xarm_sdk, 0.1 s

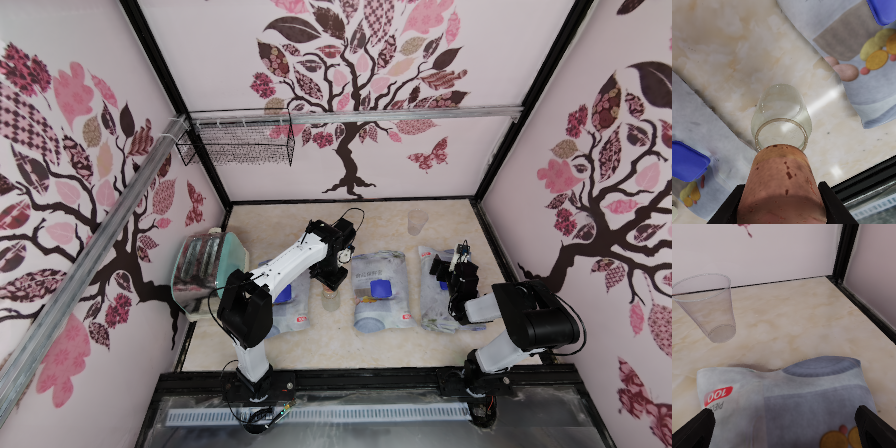R 363 -324 93, 92 -21 -34, -23 -97 -2, 92. L 255 99 150, -1 1 -100, -64 -77 0, 46. Camera -139 61 914, 64 1 -77, -2 -100 -3
right.set_servo_cartesian([362.9, -323.9, 92.9, -175.8, -70.4, -17.2])
right.set_gripper_position(850)
left.set_servo_cartesian([255.3, 99.2, 149.7, -179.9, 0.7, -39.8])
left.set_gripper_position(425)

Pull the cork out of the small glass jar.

right.set_servo_cartesian([363.0, -323.9, 93.0, -175.8, -70.4, -17.3])
left.set_servo_cartesian([225.8, 93.7, 164.5, -180.0, 0.6, -37.0])
left.set_gripper_position(378)
